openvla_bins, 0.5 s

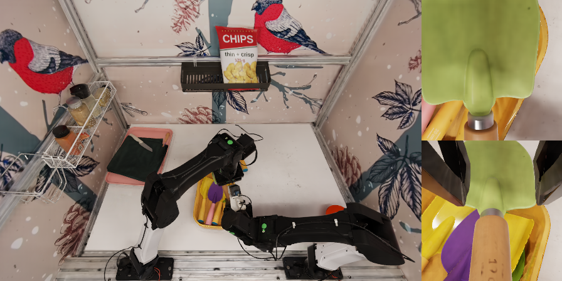R 76 232 784, -25 -33 91, 96 -22 19, 23. L 64 161 792, 3 57 82, 96 -25 14, 33. Camera 874, -1 -65 -76

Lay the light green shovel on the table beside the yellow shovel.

187 85 176 120 138 137 0 101 168 105 144 163 173 95
